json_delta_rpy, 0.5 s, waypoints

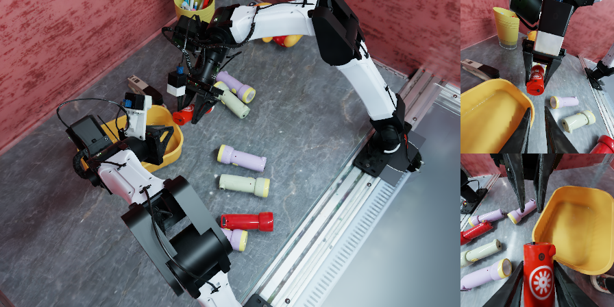R 401 -1 108, -14 78 -61, 99 8 -11, 37. L 389 82 149, 9 -91 -41, -92 -23 30, 17. Camera -27 365 862, 32 -40 -86, -77 -63 0

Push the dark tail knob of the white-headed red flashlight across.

{"right": {"grip": 0.00}, "left": {"position": {"x": 8.8, "y": -35.3, "z": -10.4}, "rotation": {"roll": 0.2, "pitch": -2.8, "yaw": -5.3}}}
